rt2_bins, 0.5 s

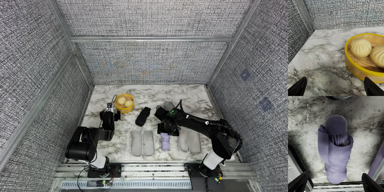R 209 -91 89, 0 1 -100, -14 -99 -1, 87. L 383 315 109, 92 20 -34, 16 -98 -14, 92. Camera -125 60 905, 63 0 -77, 0 -100 -1

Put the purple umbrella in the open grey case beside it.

0 127 127 94 127 127 129 17 128 128 128 128 128 128 0
